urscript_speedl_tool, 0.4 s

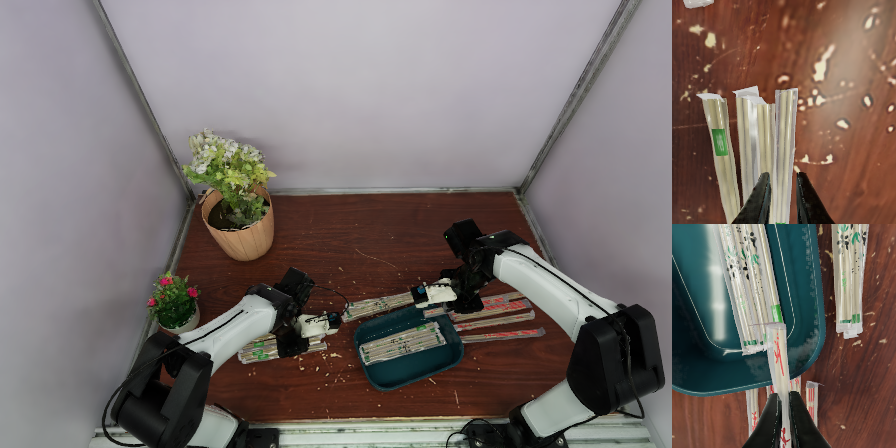R 258 787 375, -15 99 -2, -15 0 99, 4. L -96 850 309, 16 99 3, 22 -1 -98, 17. Camera 896, -1 78 62, 100 1 0

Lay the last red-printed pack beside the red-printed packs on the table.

speedl(in_tool([-0.128, 0.065, -0.010, 0.00, 0.02, 0.02]), a=5) # right
rq_move(255) # right
speedl(in_tool([0.006, 0.000, -0.031, 0.00, 0.00, 0.00]), a=5) # left
rq_move(183) # left
